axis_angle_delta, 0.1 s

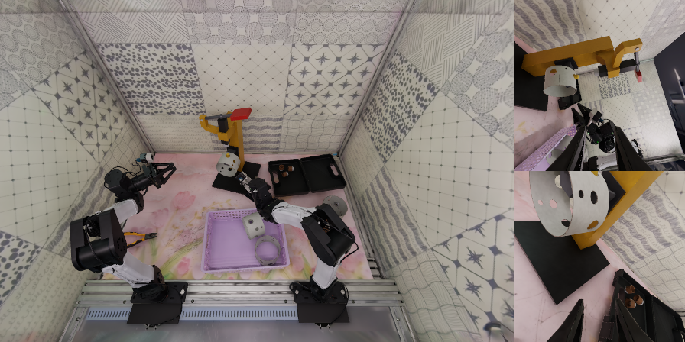R 424 -53 149, 89 20 -40, 42 -69 59, 34. L 399 284 280, 56 -82 7, -19 -5 98, 32. Camera -118 -60 895, 63 -1 -78, 0 -100 1

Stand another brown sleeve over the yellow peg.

right position: -0.9 -2.2 -1.6; rotation: -0.61 0.40 0.68 17.7; gripper: 3.5
left position: 0.0 0.0 0.0; rotation: -0.04 0.54 -0.84 0.1; gripper: 3.2
